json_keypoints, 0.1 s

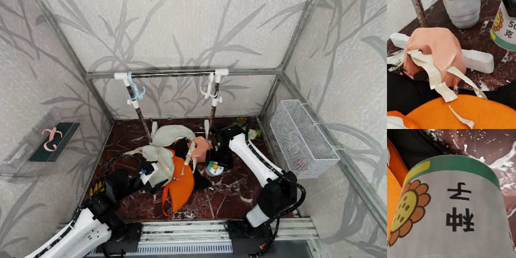R 234 -153 196, -9 22 -97, -18 -96 -20, 80. L 199 103 230, 59 -74 -30, -80 -56 -21, 92. Camera -116 -52 897, 65 0 -76, -2 -100 -1
{"right": {"points": [244.5, -179.3, 312.3, 243.0, -105.3, 205.5, 225.2, -201.7, 185.7]}, "left": {"points": [128.1, 192.2, 266.0, 154.5, 71.8, 217.6, 244.5, 134.0, 241.5]}}

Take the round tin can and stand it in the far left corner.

{"right": {"points": [251.3, -151.2, 325.5, 253.6, -83.2, 222.3, 234.9, -136.0, 204.0]}, "left": {"points": [127.9, 192.1, 266.0, 154.3, 71.6, 217.6, 244.7, 134.3, 241.7]}}
